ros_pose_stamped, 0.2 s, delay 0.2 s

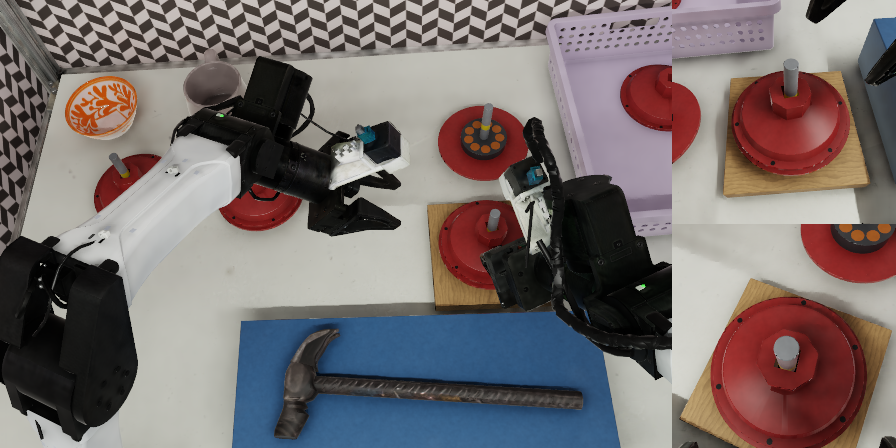R 345 -129 127, 59 31 -75, 46 -89 -1, 76. L 391 21 148, 0 -81 -58, -100 -1 1, 51. Camera -3 -6 847, 46 11 -88, 6 -99 -10
right_pose: {position: {x: 0.3447, y: -0.1293, z: 0.1268}, orientation: {x: -0.908, y: -0.220, z: -0.345, w: 0.086}}
right_gripper: {position: 0.0758}
left_pose: {position: {x: 0.3912, y: 0.0207, z: 0.1480}, orientation: {x: 0.634, y: -0.624, z: 0.320, w: 0.326}}
left_gripper: {position: 0.0509}

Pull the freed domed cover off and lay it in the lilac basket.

right_pose: {position: {x: 0.3793, y: -0.1131, z: 0.1042}, orientation: {x: -0.902, y: -0.221, z: -0.361, w: 0.090}}
right_gripper: {position: 0.0765}
left_pose: {position: {x: 0.3911, y: 0.0207, z: 0.1480}, orientation: {x: 0.634, y: -0.624, z: 0.320, w: 0.326}}
left_gripper: {position: 0.0511}
